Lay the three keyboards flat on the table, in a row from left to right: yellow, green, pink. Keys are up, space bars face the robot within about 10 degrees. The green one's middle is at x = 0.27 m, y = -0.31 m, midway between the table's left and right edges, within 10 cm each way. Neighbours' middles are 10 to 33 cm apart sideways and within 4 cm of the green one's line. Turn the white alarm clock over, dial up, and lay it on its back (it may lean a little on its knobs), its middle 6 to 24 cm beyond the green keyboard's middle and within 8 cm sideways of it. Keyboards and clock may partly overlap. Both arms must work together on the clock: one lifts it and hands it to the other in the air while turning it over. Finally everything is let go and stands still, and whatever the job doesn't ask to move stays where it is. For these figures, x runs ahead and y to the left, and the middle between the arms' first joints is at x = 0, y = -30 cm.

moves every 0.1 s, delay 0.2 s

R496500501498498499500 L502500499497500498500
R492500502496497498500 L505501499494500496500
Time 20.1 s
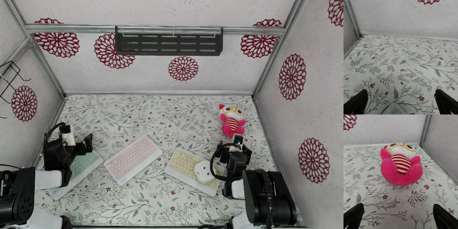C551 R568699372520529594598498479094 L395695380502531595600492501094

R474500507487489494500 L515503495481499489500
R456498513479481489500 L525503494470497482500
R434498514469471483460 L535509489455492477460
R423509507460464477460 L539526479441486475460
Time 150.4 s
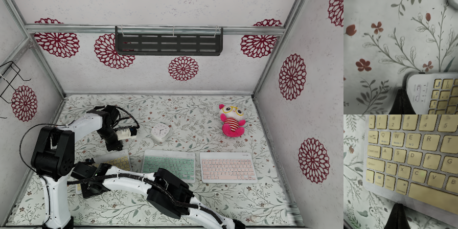C551 R414717324456589508582536543000 L436718374522598497538489408000

R499522514503501500500 L513514489494504498500
R500524513503501500500 L513513489494504498500
R503522513503502499500 L513512489493503498500
R505522513502502498500 L513512489493503498500
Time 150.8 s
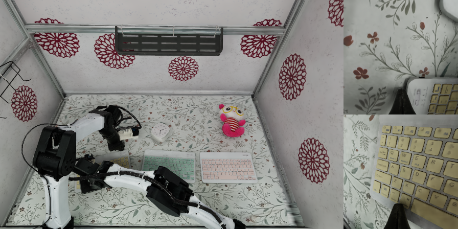C551 R409716329447584511579543544000 L439718374523597497535489407000

R508524510501502496500 L511511489494503499500
R508526510502502496500 L511510490494503499500
R508525510502501496500 L510509490494503499500
R509527509502501495500 L510508490494502499500
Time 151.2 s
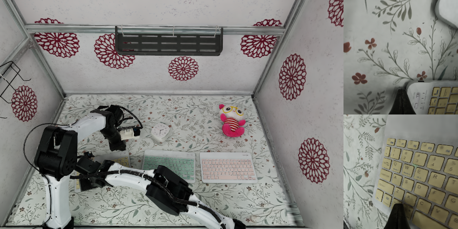C551 R407716332444582513577546545000 L440718374523597496534488407000

R511527506501502494500 L508508490494502499500
R511528504500502493500 L507508490494502499500
R513527503499502493500 L507507490494502499500
R513526503499502492500 L507507490495502499500
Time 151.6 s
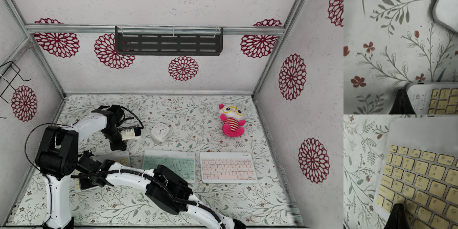C551 R406716333442580514575547546000 L441718374523597496533488406000

R500500500500500500500 L500500500500500500500
hold
hold
hold
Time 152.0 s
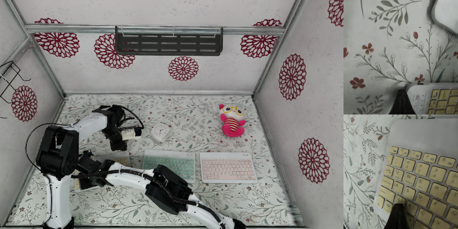C551 R406716334441580514575547546000 L441718374523597495533488406000

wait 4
R505499498 L499497500
R509497497 L499493499502500499500
R515494495 L499487498504499499500
R522490492 L498482497505499498500
R527487490 L498476496507499497500
R527484490 L498470498508499497500
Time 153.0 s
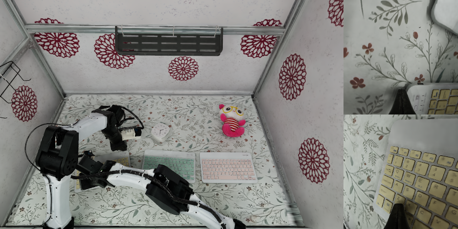C551 R407716333440579515574548547000 L441718373523597496533488406000

R522481492 L499468501509499497500
R517479494 L500470503509499497500
R509475497 L500475504507499497500
R504471499501500503500 L500479504506499498500
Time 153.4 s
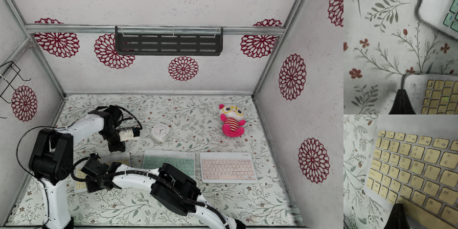C551 R415716330443581513576546546000 L441714371525597499533490406000

R503458503502500504500 L500476505505499498500
R506446506502501504500 L500470505505499499500
R529433518504503504540 L500467505506499499540
R551425529506504504540 L501465508507499498540
